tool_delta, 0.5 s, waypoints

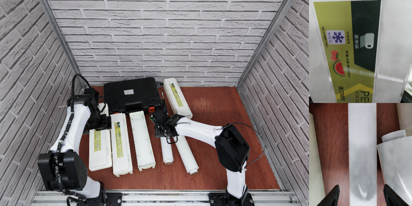R 65 816 445, -4 91 41, 100 0 10, 71. L -261 706 391, -1 100 8, 98 0 22, 88. Camera 885, 1 78 62, 100 -1 0

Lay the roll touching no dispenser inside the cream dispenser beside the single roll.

R481502532500500500499 L500500499500500500488
